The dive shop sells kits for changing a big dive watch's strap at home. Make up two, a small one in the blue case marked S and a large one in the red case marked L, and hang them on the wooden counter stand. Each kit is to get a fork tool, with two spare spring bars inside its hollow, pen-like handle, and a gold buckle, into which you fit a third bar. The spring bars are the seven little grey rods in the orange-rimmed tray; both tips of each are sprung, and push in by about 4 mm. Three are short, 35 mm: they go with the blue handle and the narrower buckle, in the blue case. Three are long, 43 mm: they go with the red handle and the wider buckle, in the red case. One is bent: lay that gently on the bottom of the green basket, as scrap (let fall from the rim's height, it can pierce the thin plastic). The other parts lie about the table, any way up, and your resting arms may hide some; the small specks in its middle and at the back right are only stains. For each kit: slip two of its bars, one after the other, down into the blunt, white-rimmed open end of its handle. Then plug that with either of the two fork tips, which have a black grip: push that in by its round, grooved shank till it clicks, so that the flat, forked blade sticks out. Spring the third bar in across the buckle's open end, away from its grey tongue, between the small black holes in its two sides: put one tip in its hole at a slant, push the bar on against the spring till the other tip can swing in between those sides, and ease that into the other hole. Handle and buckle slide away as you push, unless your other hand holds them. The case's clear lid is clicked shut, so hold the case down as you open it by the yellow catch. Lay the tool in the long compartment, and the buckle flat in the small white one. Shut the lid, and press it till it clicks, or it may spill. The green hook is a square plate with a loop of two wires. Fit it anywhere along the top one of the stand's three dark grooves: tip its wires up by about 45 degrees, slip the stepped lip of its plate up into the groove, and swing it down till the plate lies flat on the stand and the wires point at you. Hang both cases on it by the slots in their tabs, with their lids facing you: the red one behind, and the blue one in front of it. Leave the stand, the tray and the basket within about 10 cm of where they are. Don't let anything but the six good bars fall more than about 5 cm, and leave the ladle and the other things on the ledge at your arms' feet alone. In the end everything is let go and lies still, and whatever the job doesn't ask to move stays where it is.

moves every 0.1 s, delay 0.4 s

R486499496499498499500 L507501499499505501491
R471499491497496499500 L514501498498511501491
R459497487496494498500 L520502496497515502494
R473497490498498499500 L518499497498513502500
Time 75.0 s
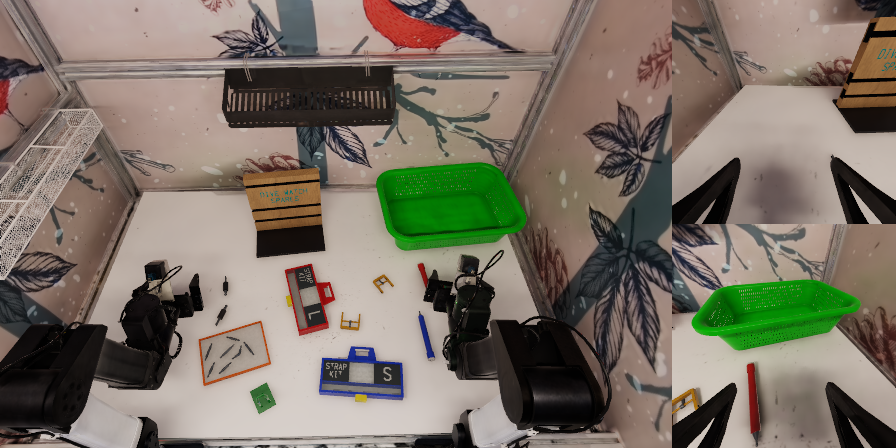C550 R568697373515533593599501484089 L404694369487526596599502513090

R478500489496500499500 L518497496499514503491
R476503487494501499500 L520497496498516503491
R464499485494498498500 L522497495498519504495
R477497490497500499500 L517496496499515503500
